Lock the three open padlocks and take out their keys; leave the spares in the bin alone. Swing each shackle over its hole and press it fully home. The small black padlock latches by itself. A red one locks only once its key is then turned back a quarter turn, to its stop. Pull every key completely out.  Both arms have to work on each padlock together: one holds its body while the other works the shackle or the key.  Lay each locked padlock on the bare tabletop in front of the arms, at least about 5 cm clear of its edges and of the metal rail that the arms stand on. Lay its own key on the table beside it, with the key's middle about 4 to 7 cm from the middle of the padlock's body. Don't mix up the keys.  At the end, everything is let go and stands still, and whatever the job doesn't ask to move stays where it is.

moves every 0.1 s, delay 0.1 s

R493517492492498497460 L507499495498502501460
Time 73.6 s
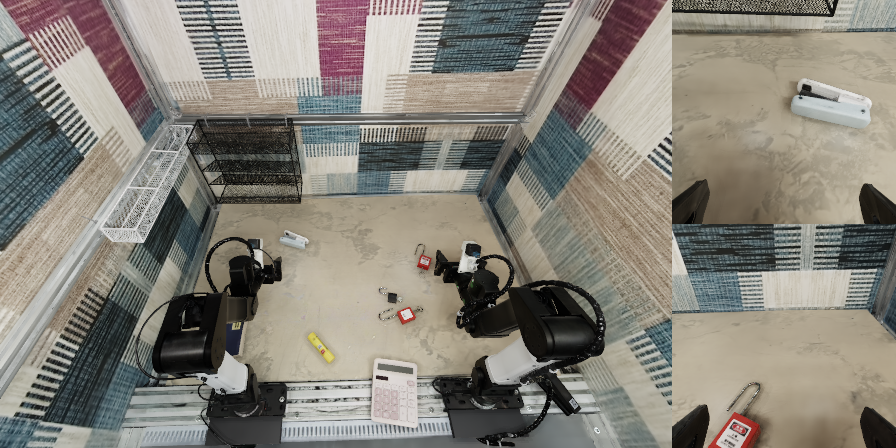C551 R592689373500516599600504499095 L440699377509545589600497492095

R486534484483497494460 L513498491496505503460
R474534474476489487474 L526486486498513507460
R465525468473482481495 L536473483502521512478
R463513467471474475500 L545468480506530516487
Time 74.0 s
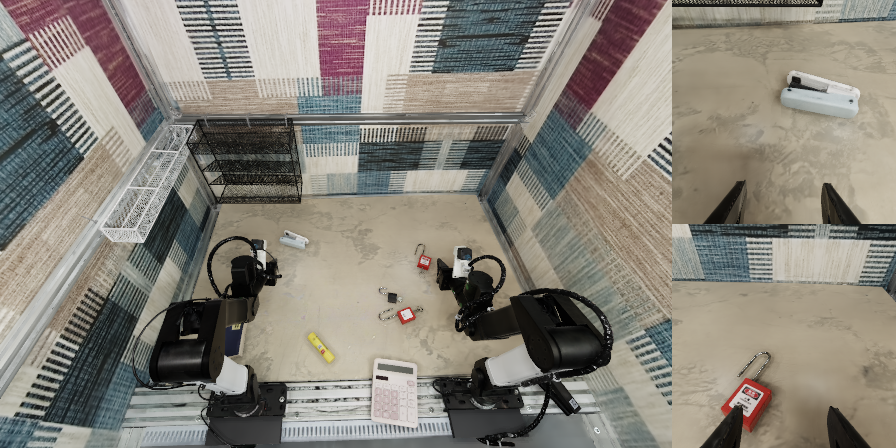C551 R587695368495530595600499505052 L444697375513548587599500486042

R462514467467469472500 L551471477507537519500
R463521467462463470500 L554481475508541521500
R463527462459459470500 L556487474509544522500
R465530457458456471500 L555489475513546521500
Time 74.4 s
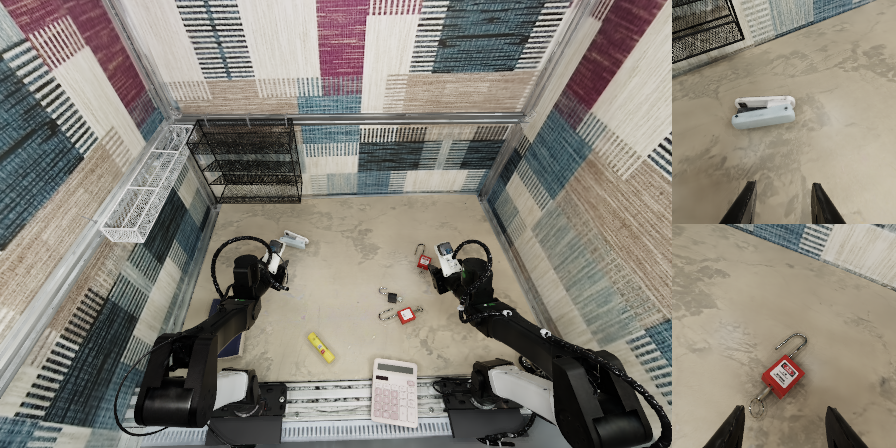C551 R576691364481553583591478535051 L458689368534545583588517455035

R464528454459453473500 L555489476516547520500
R463524454461452477500 L554485477521547518500
R463521455463452480500 L555482478524548517500
R464518458468457485500 L555481479526548514500
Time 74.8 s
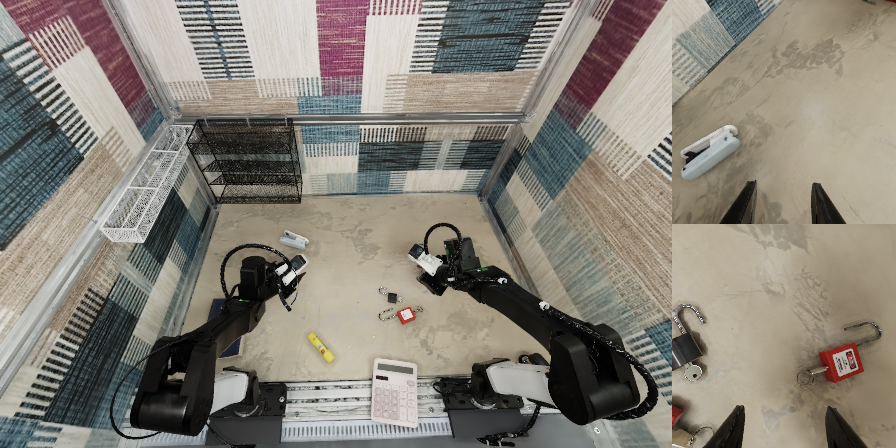C551 R565696357471583547561478576051 L473689360558546567556538426035

R466516460472462489500 L554483479527547512500
R473513464478472493500 L554484477528546509500
R479510469482479496500 L554485476529545507500
R488505476488487498500 L556484475529543504500
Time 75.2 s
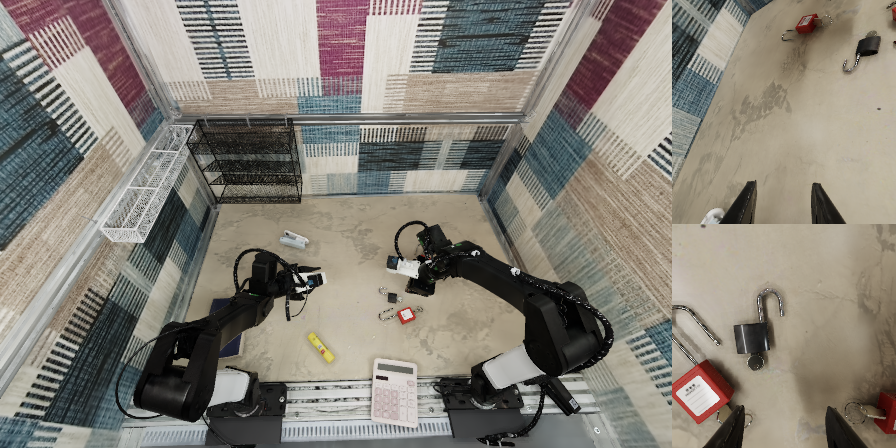C551 R554701351471594516529493595051 L488688354579542546514559421035

R493501483491492500500 L557483476528540502500
R496499487493496501500 L554483477525535500500
R496498490494497501500 L550483479522529498500
R496498491495497501500 L538485484517522497500
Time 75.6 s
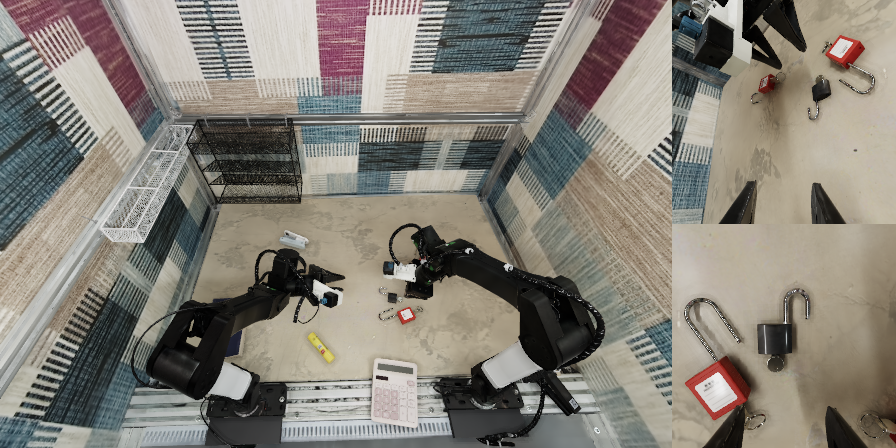C551 R553702348472596510523497597051 L505687346590538521483575436035

R496498491495497501500 L529487488512516496500
R496499492495498501500 L517487495508510496500
R497500493496499501500 L511487498506506497500
R498500495 L507487500504504497500
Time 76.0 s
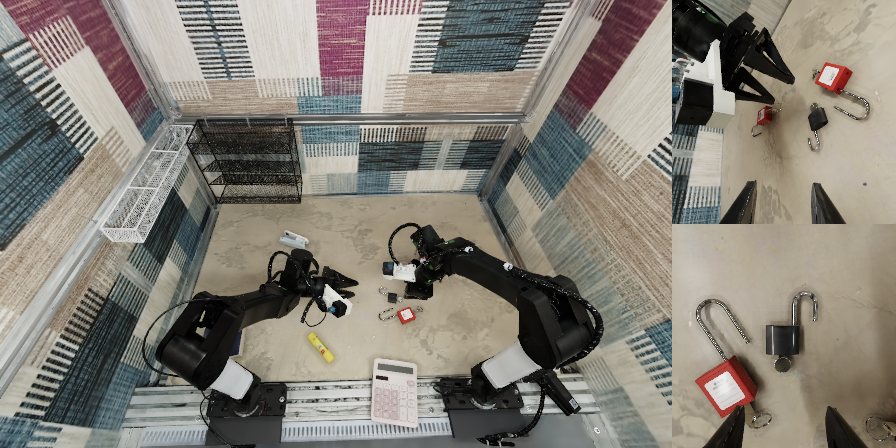C551 R552701347471596506521500598051 L512687342592536512475581446035

R500500498 L506488500503504497500
L506487501503503497500
L506487501503503497500
L505489500503503497500
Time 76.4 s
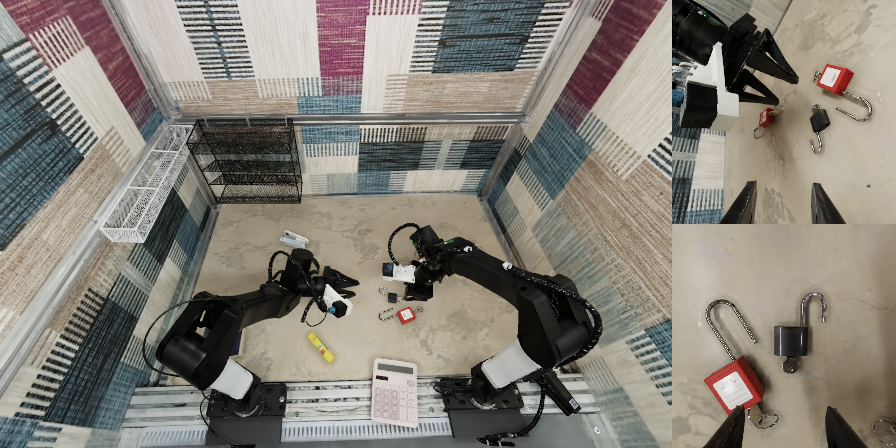C551 R552701345471596504521502598051 L513686342593535512475582448035

L503494499501502498500
L501497499
hold
hold
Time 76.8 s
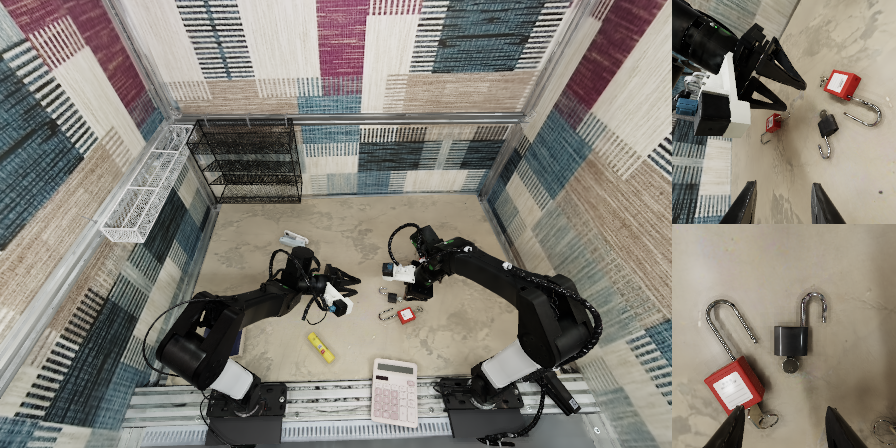C551 R552701345471596504521502598051 L514684342594533510476583450035

hold
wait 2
R493507506502500500495
R487515511503501501495
R481528511
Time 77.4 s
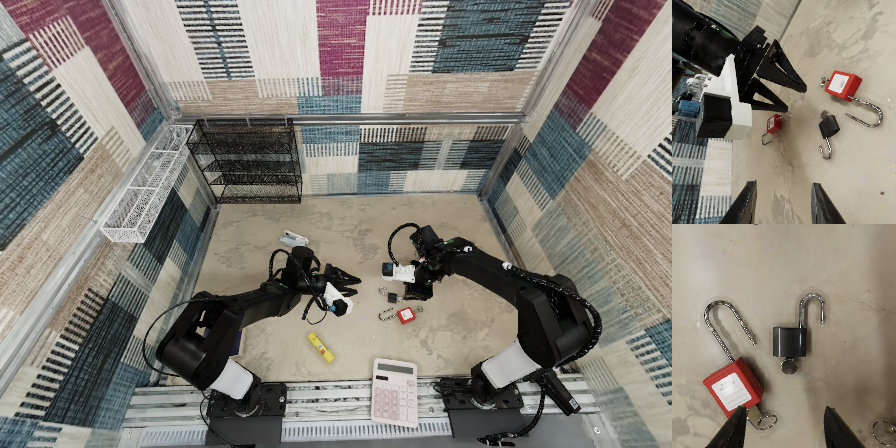C551 R552701346471595505521502598049 L514683342594533510476583450035

R479538509501500500500
R484540504
R489538501
R494528500500502499500
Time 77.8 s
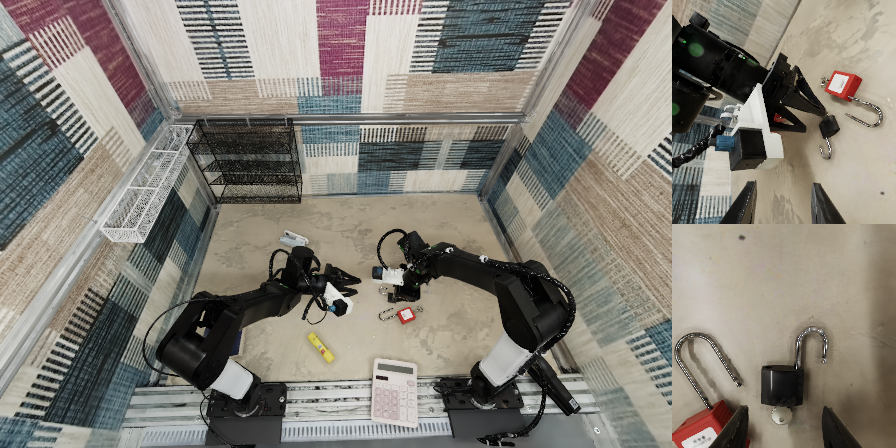C551 R545712348470595504519502598047 L514683342594533510476583450035

R496521500
R498514500
R501510498
R502508496
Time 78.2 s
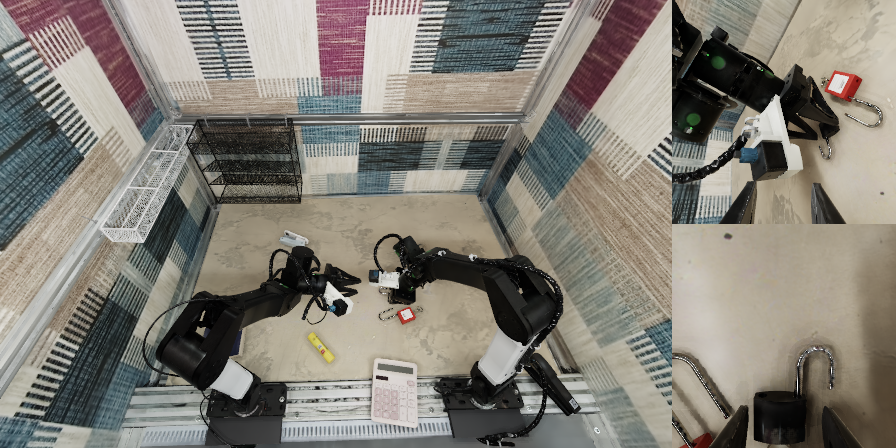C551 R543717349469595505519501598047 L514683342594533510476583450035

R503508495
R504508495499500497500
R504508494499500497500
R504507495499500497500
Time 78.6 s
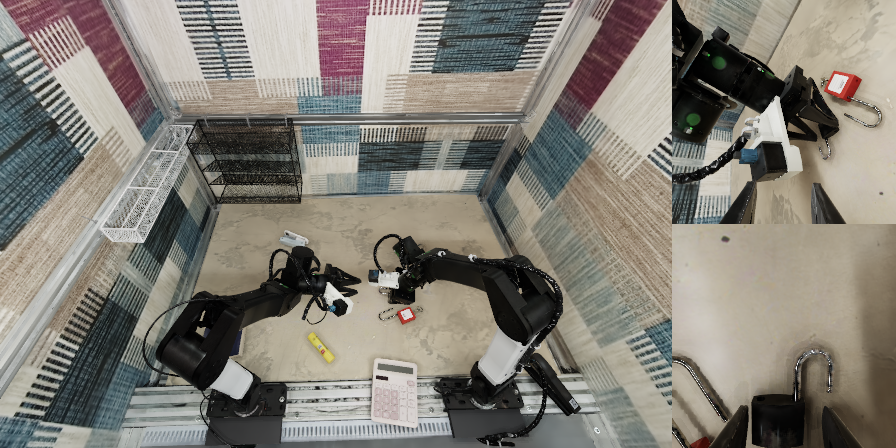C551 R543717349469595505520501598047 L514683342594533510476583449035

R503505497
R502502500
hold
hold
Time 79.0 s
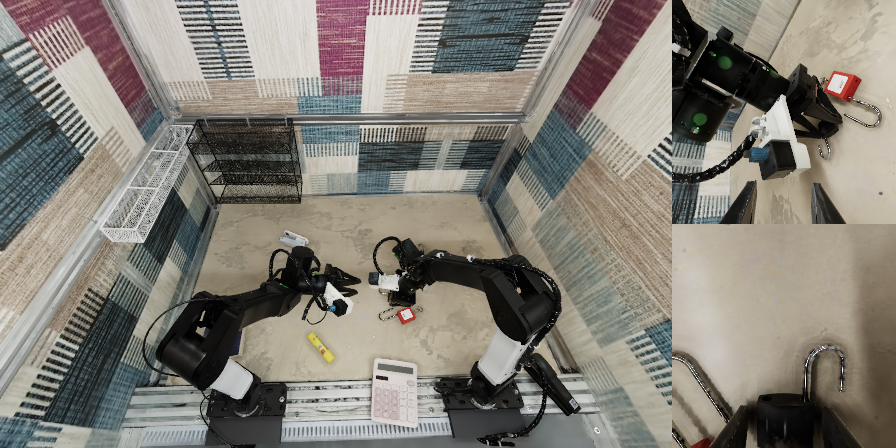C551 R544719348471596504520501598047 L514683342594533510476583449035

hold
hold
R499500500500500500472
R499500500500500500472
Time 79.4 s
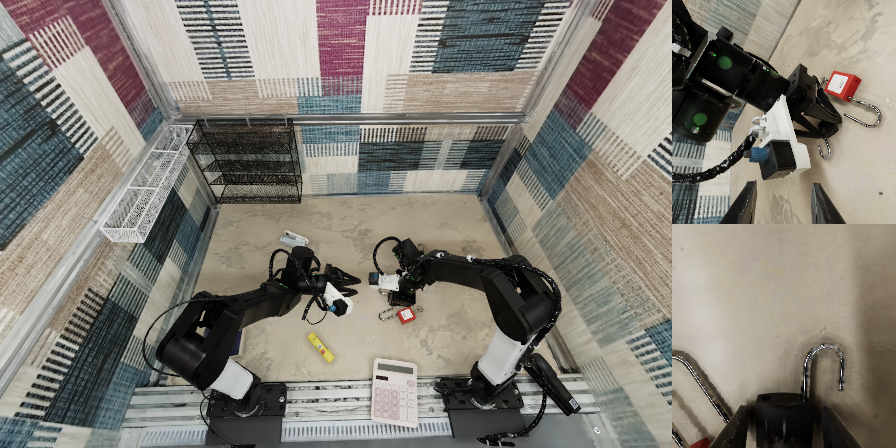C551 R544719348471596505520501598040 L514683342594533510476583449035

R499500500500500500485
R500500500500500500488
R500500500500500500488
R499500500500500500488
R500492494498497500490
R501485487496494500490
R499472486493482506490
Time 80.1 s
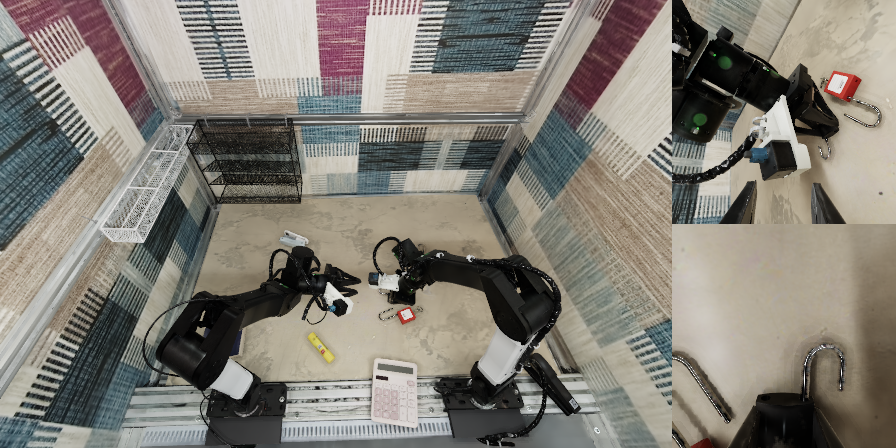C551 R544719348472596504519502598032 L514683342594533510476583449035

R497459487491472512490
R494451495492463523490 L510503504502499499500
R496451498493459531490 L521506508503498499500
R501462491494461534490 L536517508
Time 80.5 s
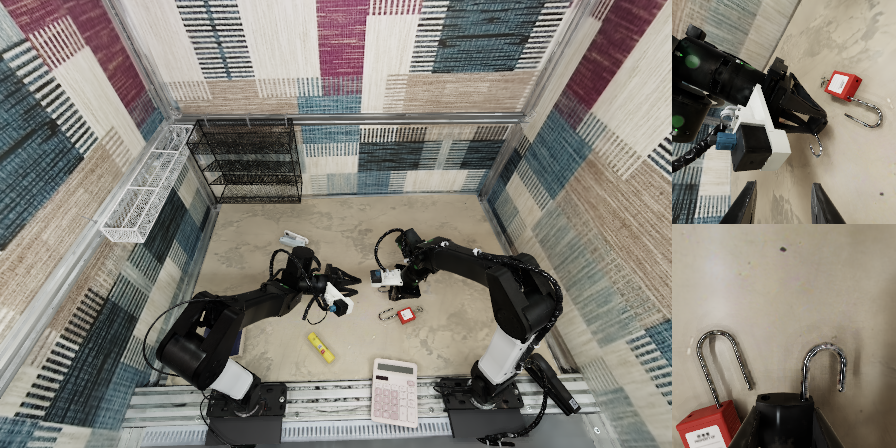C551 R543709348463593492496507600032 L515684342594533510476583450035

R504469483494465534490 L544527508501499500500
R504473478496475529490 L538525507500499500500
R502475481498483525490 L529517508
R499478486499490518490 L515504509503498498500
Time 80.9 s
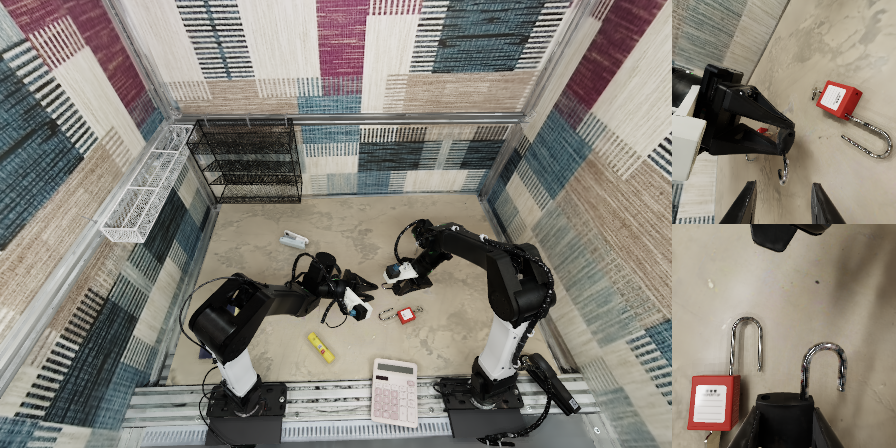C551 R546704347446581476465505594032 L528693341593536507473581449035

R497482489498494513490 L507499508503498497500
R497486491497497509490 L503499505502498498500
R497487492496499507490 L502502503
R498488493496500506490 L501503502
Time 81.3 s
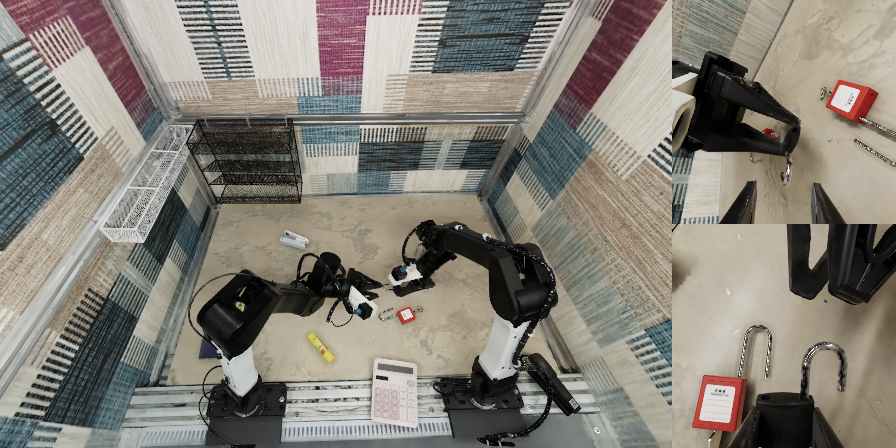C551 R545702346441576473458500591032 L530692343594534509475583450035

R498488494496501506490 L501504501
R499490495496501505490 L501504501
R499492498498501503490 L500503500
R499494499 L500502499
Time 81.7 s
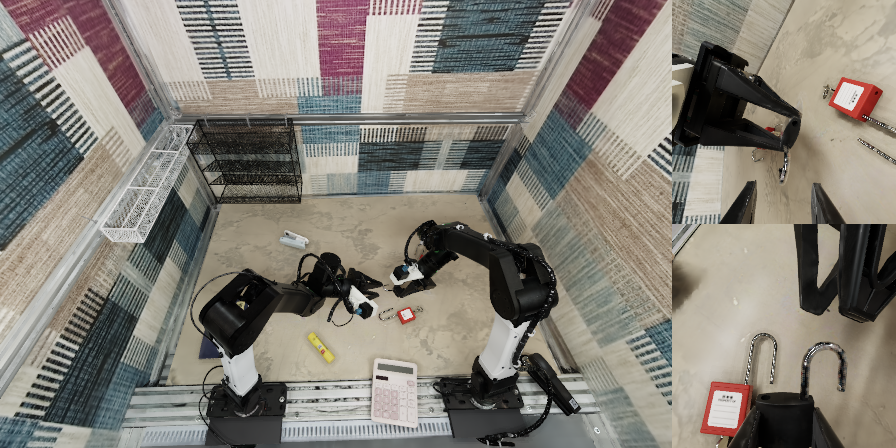C551 R545700344438573470458502591032 L531693344594534510476583450035

R499496501
R500497502 L499502499
R500498502 L499502499
R500498501 L499502499
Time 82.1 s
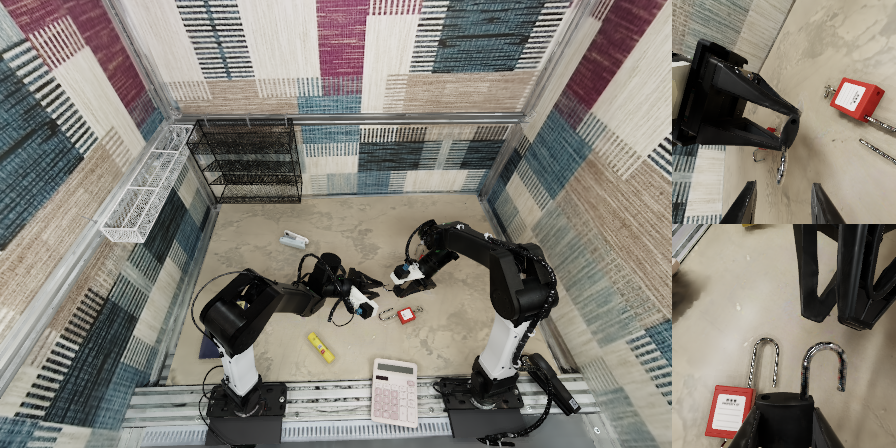C551 R545699344437572470459502591032 L531693344594533511476584450035

L499502499
L499502499
L499502499
L499502499
L499502499
L499502499
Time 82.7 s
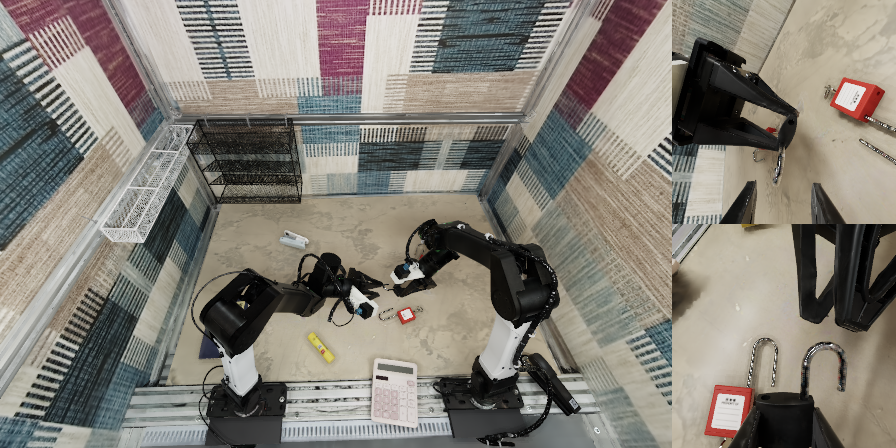C551 R545698344437572470459501591032 L531693344594533511476584450035

L499502499
L499502499
L499502499
L505501501502502502500
L512499502505504504500
L518501505506504504500
L523500509506504502500
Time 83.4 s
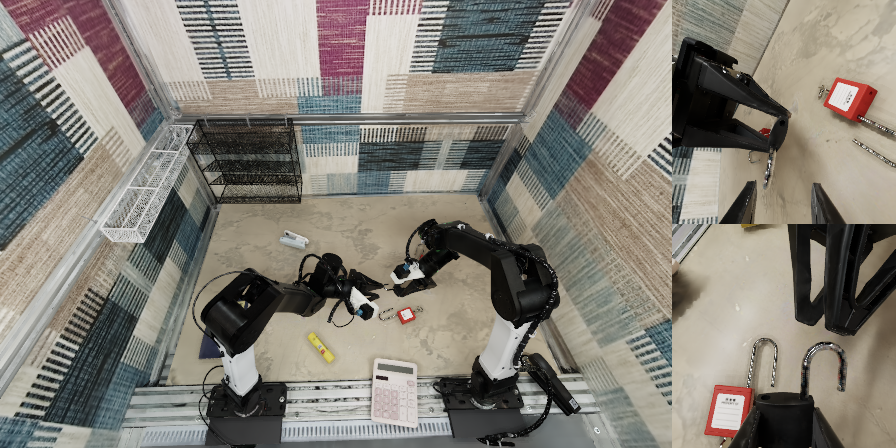C551 R545698344437572471459501591032 L532694343593535509473583451035

L516499509505502501466
L509499507503501500466
L504495505503501500486
L503498502
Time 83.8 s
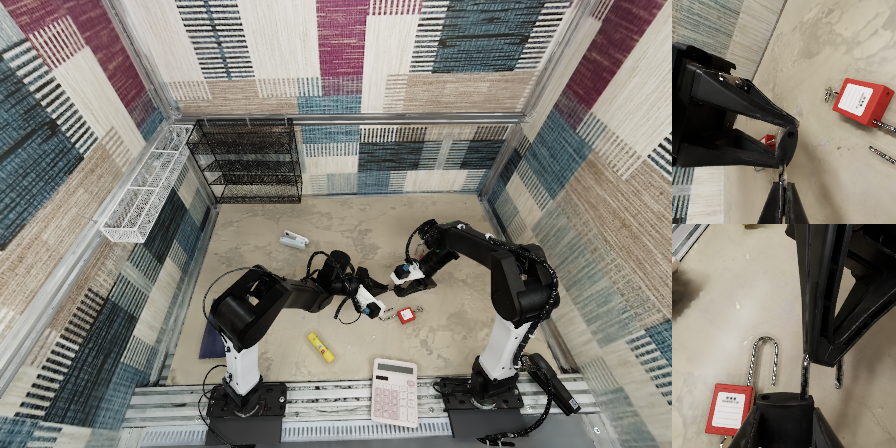C551 R545699344438573470458501591032 L536694345593536508472584455004

L503498502
L503498502
L501490505489492493497
L500482507476484484497
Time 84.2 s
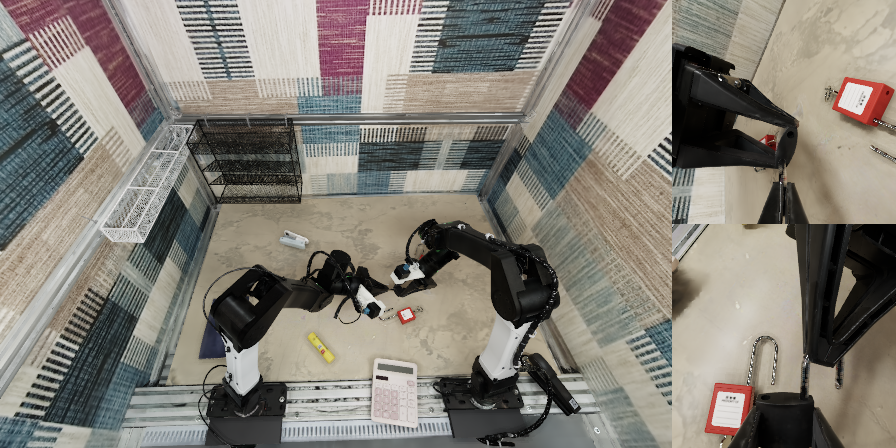C551 R545699344438573471459501591032 L536694345593536508471584455004

L497485505459475477497
L495488504449468471497
R501502500 L494492503442464468497
R502503500 L493494503437462467497
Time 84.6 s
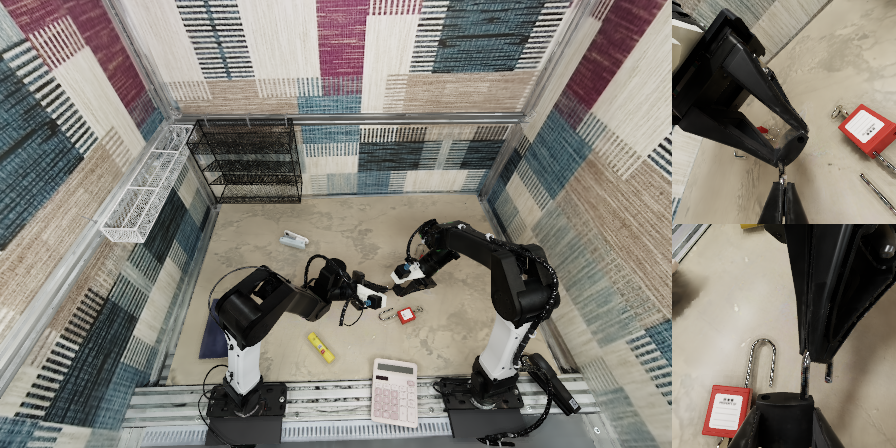C551 R545698344437572471458500591032 L536694345595528515491568428004

R502503500 L493498502435460467497
R502502500 L492501502433460467497
R502502500 L492504501432459468497
R502502500 L491508500432459469497
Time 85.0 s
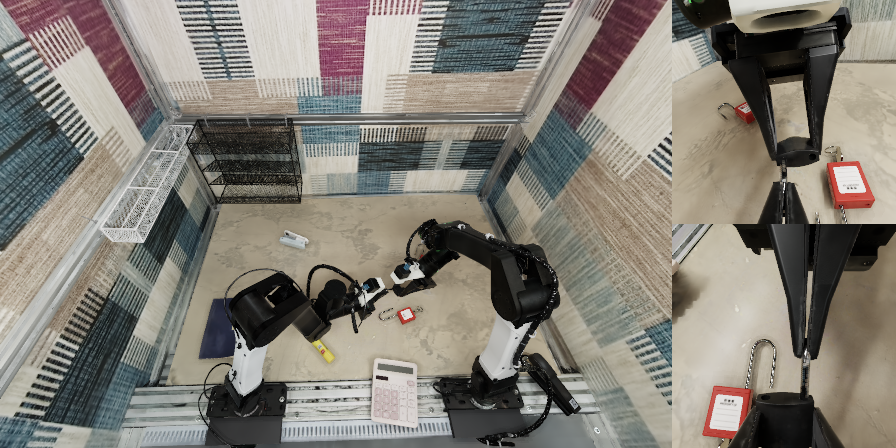C551 R545698344437572471458500591032 L536695343591518536534512407004

R501502500 L490508499433458470497
L489509497433459472497
L491504497436461472497
R500501503 L493499499439462473497
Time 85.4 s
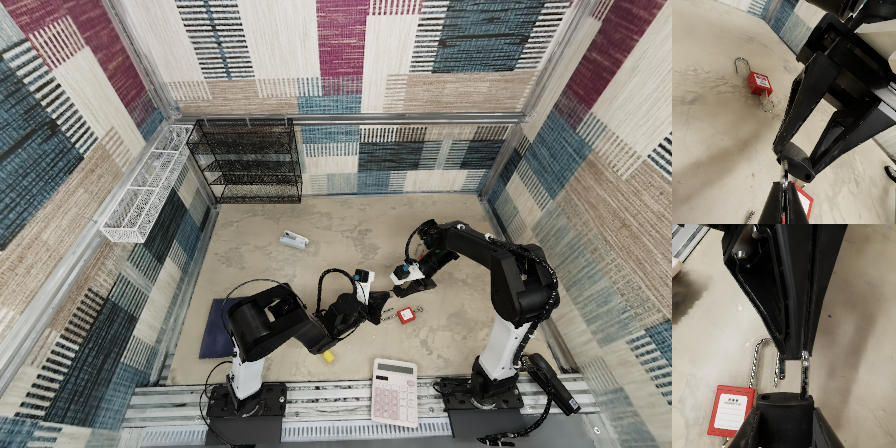C551 R545698344438572470458502591032 L537695341580523555558446439004

R500501504 L496496501450469477497
R500501503 L499494503461474481497
R500501503 L501496504476483488497
L502497503487489493497
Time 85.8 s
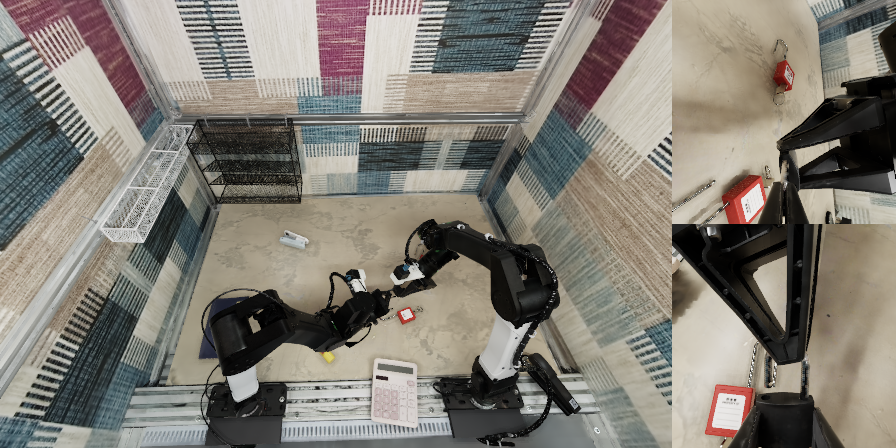C551 R545698344438573470458501591032 L537694341568538562552415495004

L501497501495494496497
R499499498 L500496500498496498497
R499499498 L500496499
R499499498 L500496499
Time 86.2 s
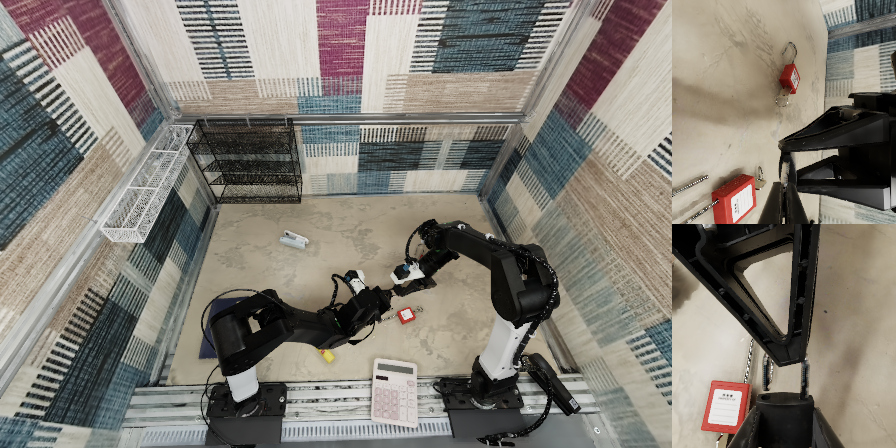C551 R545699345438573472458500591032 L538695342566542563547412510004

R498499498 L499496499
R499499498 L499496500
R498499498 L499496500
R498499498 L499496500
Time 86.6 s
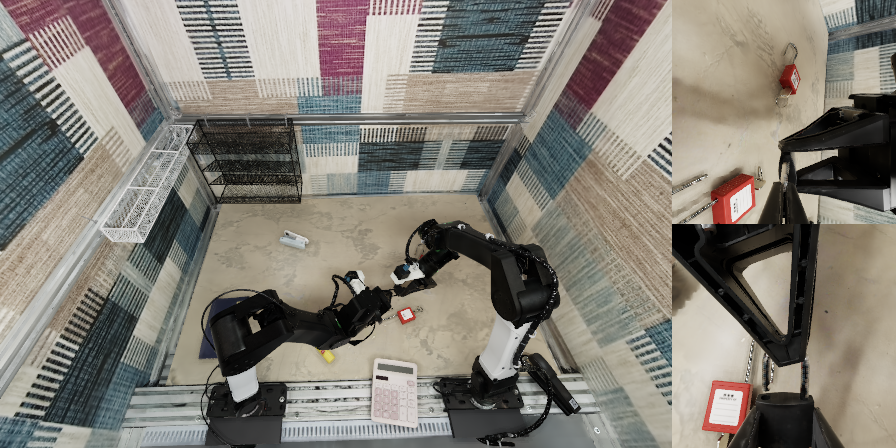C551 R545699345438573471458500591032 L538695342565542564546412510004

R498499499 L499497500
R498499499 L499497501
L499497501
L499497501
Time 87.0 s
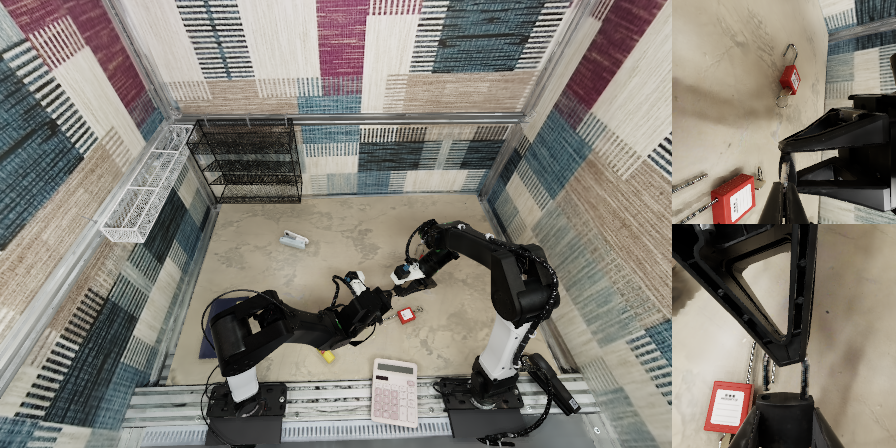C551 R545699344438573471458501591031 L538694342565542564546412510004

L499497501
L500497501
L500498501
L500498501
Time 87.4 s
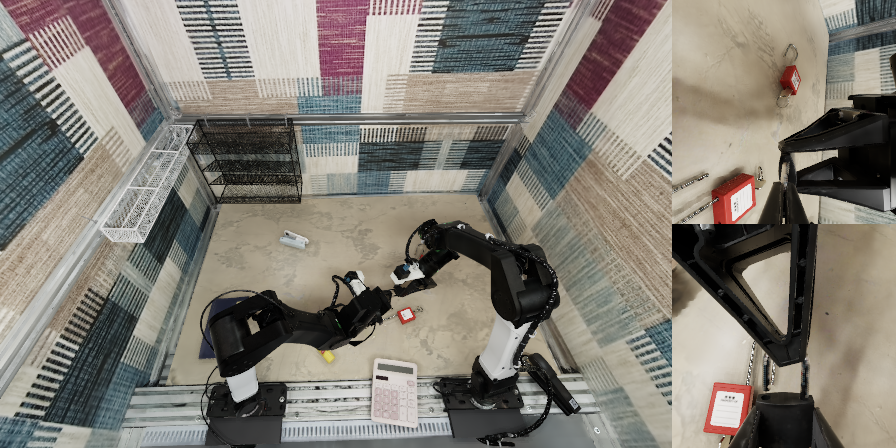C551 R545699344438573471458501591031 L538694342564542564547412511004

L500498501
L501498501
L501498501
L500498501
L501498501
L501498501
R497497498499500502490 L505500501
R495495497498500503490 L509503502499501499497
R494494496498500504490 L511505502498501498497
R493492496497500505490 L514507502496500498497
R492492495497500505490 L514506502495500497497
R492492495497500505490 L512505501493499497497
R492491494497500505490 L511504500493499496497
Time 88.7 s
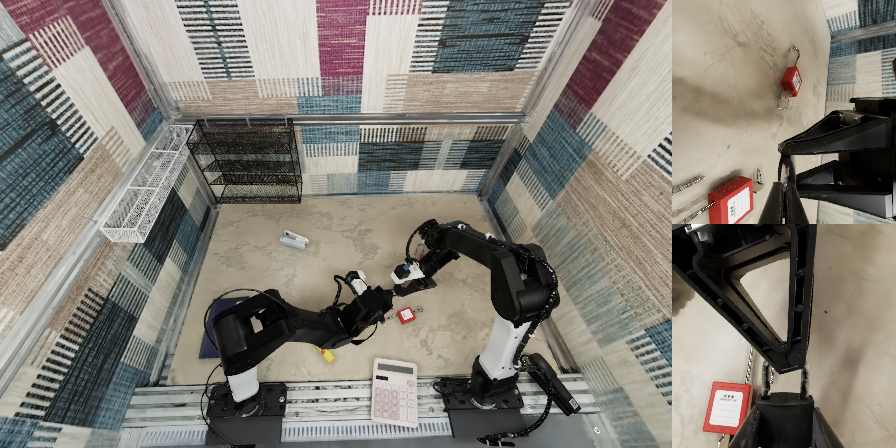C551 R545699345438573471459501591032 L539695342563543564546412513004

R491491494497499505490 L510504499492499496497
R491491493497499505490 L510504499492499496497
R492491493497499505490 L510503498492499495497
R489488492496500507490 L512502498492500495497
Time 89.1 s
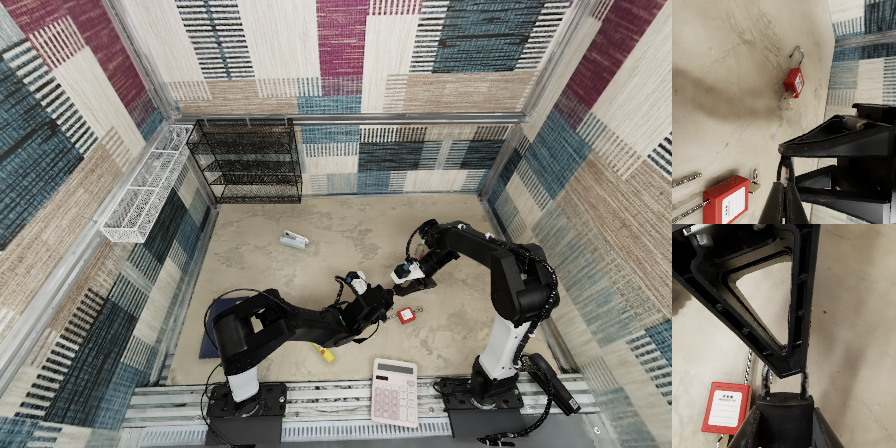C551 R545699345437573471459501591032 L539695343562544564543412519004

R488486491496499508490 L514501497493501495497
R486483490496499510490 L515503496495503496497
R482480488495498511490 L516504495497506497497
R482480487495498512490 L517505494499507498497
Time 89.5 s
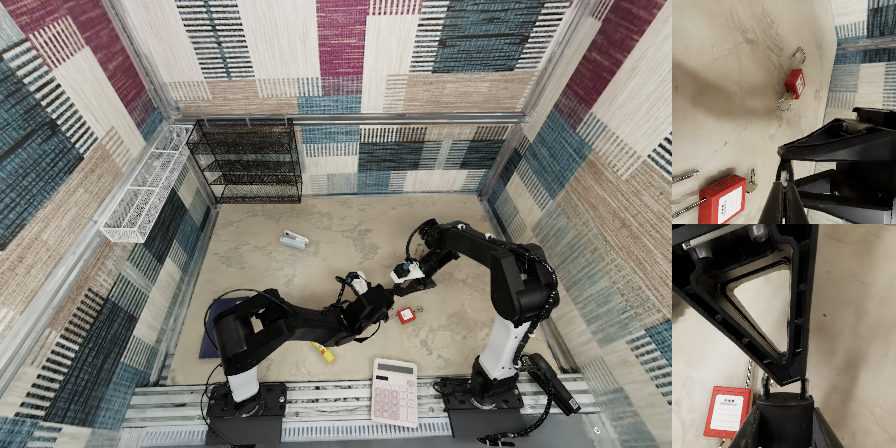C551 R545698345437572471460502592032 L539695343562546564542412522004

R481479487495498512490 L517506494500508498497
R482480487495498512490 L516506495501508499497
R482479487495498512490 L516506495502508499497
R482479487495498512490 L516506495502509500497
R482480487495498512490 L516507495503509500497
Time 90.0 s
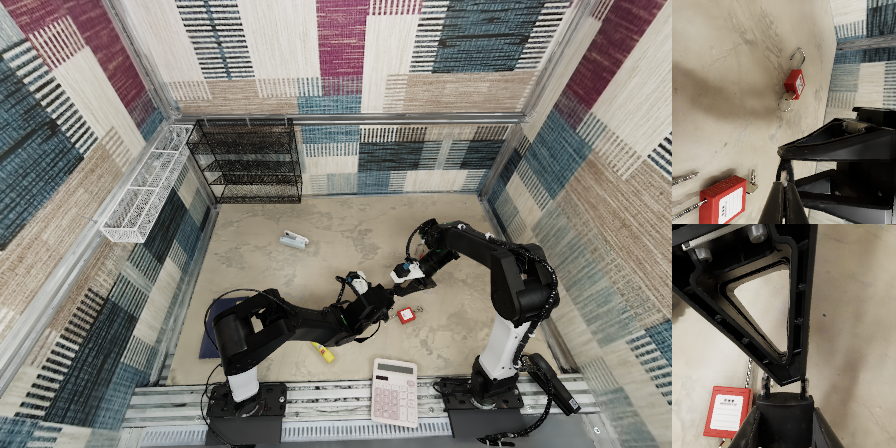C551 R545698345436571471460502592032 L539695343561545565543412521004

R481480487495498512490 L515507494503509500497
R481480487495498512490 L515507494503509500497
R484483488496498509490 L513509494502508500497
R487487489497497507490 L511511494501507500497
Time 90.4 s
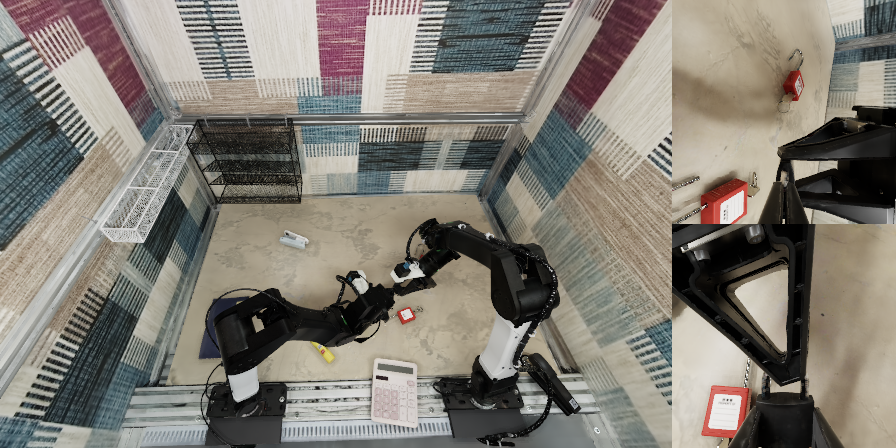C551 R545698345436571471460501592032 L539695343561545565544412519004

R495495494499498502490 L507506497499504498497
R504502499501498498490 L504501499498501497497
R503502498501498498490 L504501499498501497514
R503502498 L505501498497502497513
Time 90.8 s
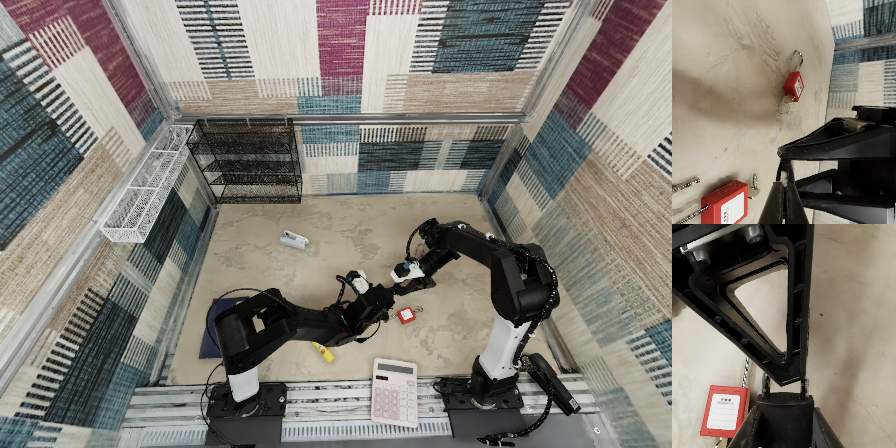C551 R545698345436571472461501592032 L539695344561544566545412518005

R503502498501497498490 L505502498498502497510
R509508502505496494490 L505502498498502497500
R510508502505496495490 L505502498498502498500
R510508502505496495490 L505502498498502498500
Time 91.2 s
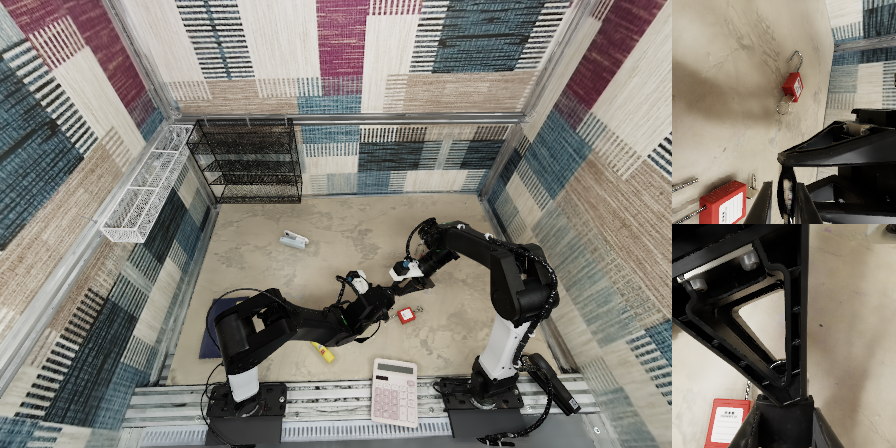C551 R543697344433568470462503593032 L539695344561544566544412519015

R509508502505496495490 L502501492497505498517
R509507501505496495490 L499500487497507499517
R509507502504497495490 L489495484495511498509
R508507503504498494490 L478490481493515498500
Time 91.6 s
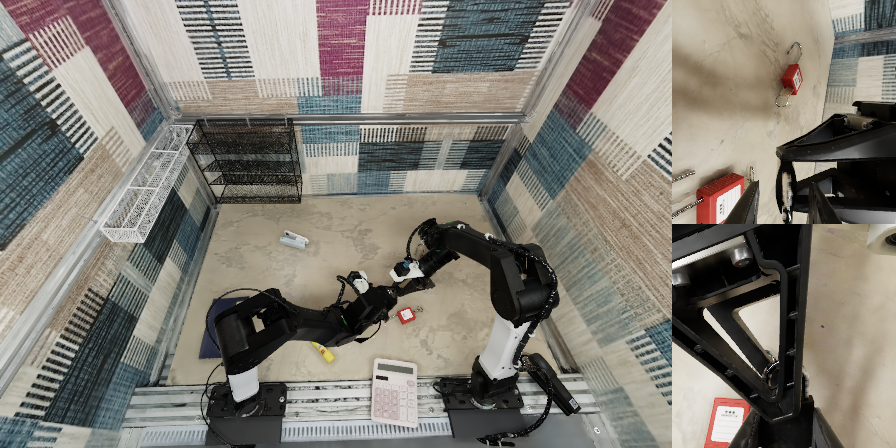C551 R543697344433568470460502592032 L540695342564545562543412519032

R507508508497512491490 L476487483492519497500
R505507513491526489490 L477490488492520497500
R504505511482545487490 L485501491491520499500
R505502508476559485490 L489511491491519502500
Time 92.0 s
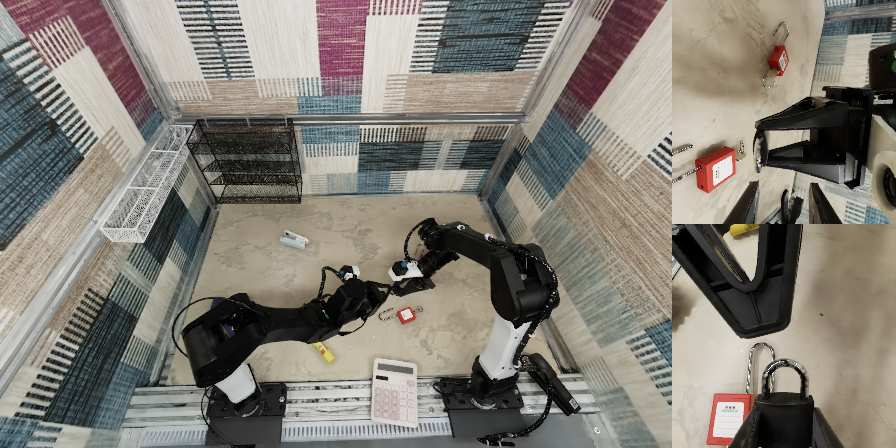C551 R544699345435571472466506594032 L535687340575542552538409519032

R505498507472570484490 L494513490493514503500
R504497511471577483490 L496510489496510503500
R503499511469581483490 L498507490498506502500
R502501509467585482490 L497506494499504503500
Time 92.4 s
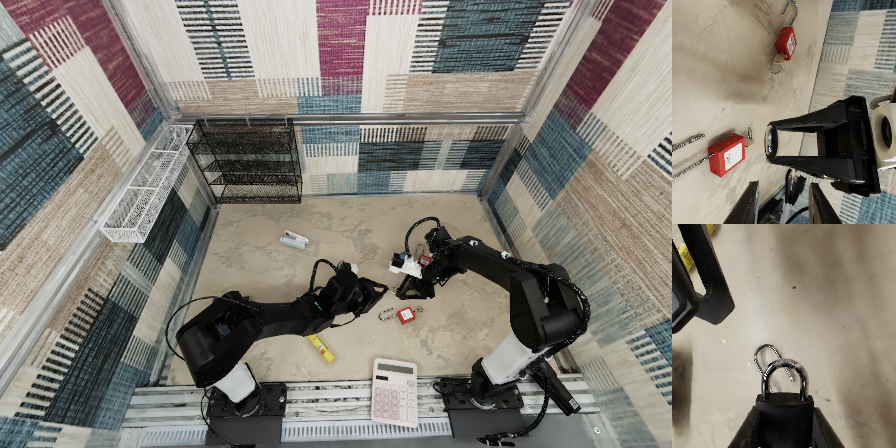C551 R547700343437576488521533592032 L533688340580544540539410520032

R503500509466590482490 L496506495499502503500
R504499509466594481490 L495506497499502503500
R504498509466598480490 L496505497
R505498508466601478490 L497503498
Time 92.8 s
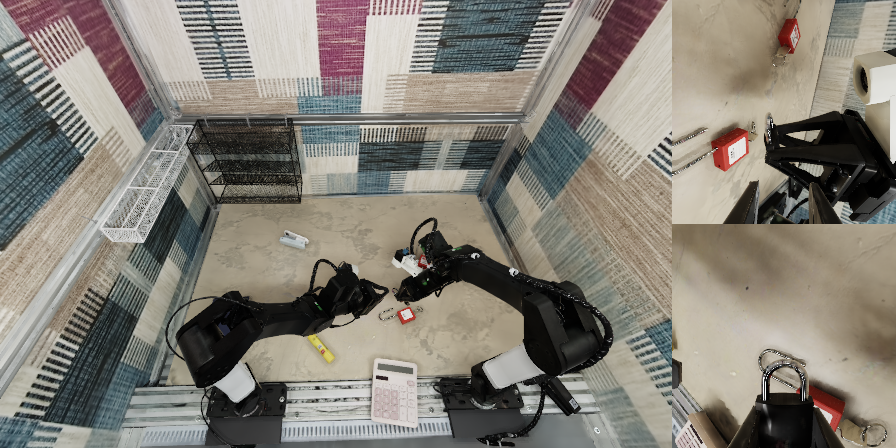C551 R547700340450587500579545541031 L533689338581546536541411520032

R504496509466602477490 L500503500
R503491512468602476490 L504503503500499500500
R500492516471597477490 L509506505
R501495515472591478490 L513509508
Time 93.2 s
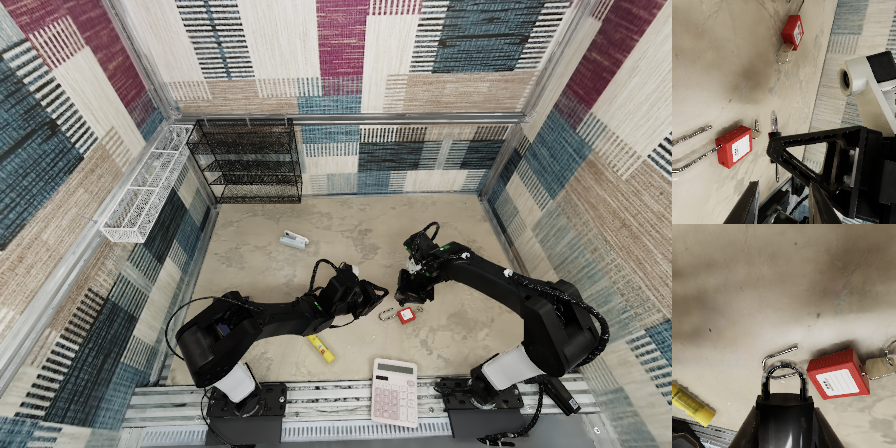C551 R546700340470595501590529467031 L533690338581547535542412519032

R502498512478574482490 L514509510
R503499510485557485490 L515502510
R505499506493536490490 L514493509502499497500
R505499504498521494490 L512490508503499496500
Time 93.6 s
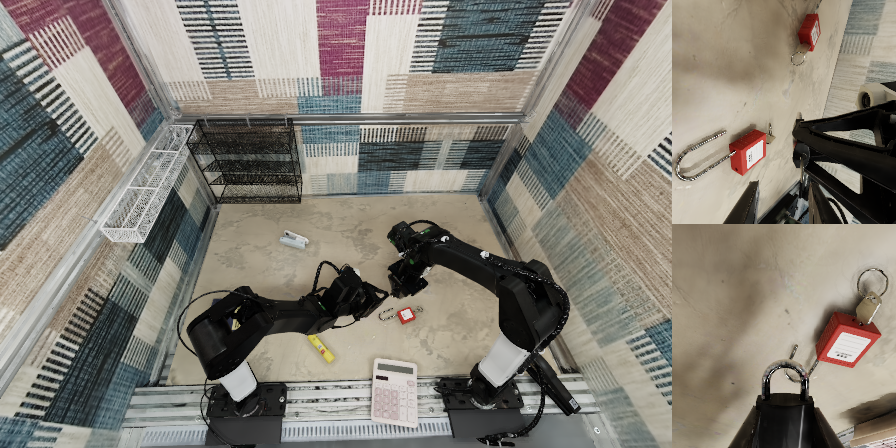C551 R545699342484598492553502415031 L534695338580550534545413521032

R503499505501512496490 L511492507502499496500
R501499507503507498490 L509495506502499497500
R500499508504504498490 L509496506502499498500
R500499509504503498490 L508496506502499498500
